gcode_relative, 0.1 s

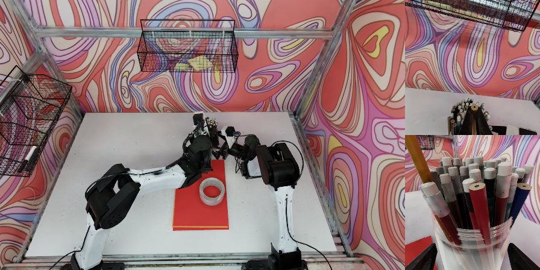R 497 -107 98, 52 85 -1, 85 -52 -2, 84. L 455 -69 257, 100 -6 2, -7 -98 20, 4. Camera -131 -46 894, 63 -2 -77, -2 -100 1

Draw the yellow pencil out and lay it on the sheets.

T1 G91 G1 X0.0 Y0.0 Z0.0 A0.0 B0.0 C0.0 S78.7
T2 G91 G1 X-1.6 Y2.2 Z12.3 A0.0 B0.0 C0.0 S0.0
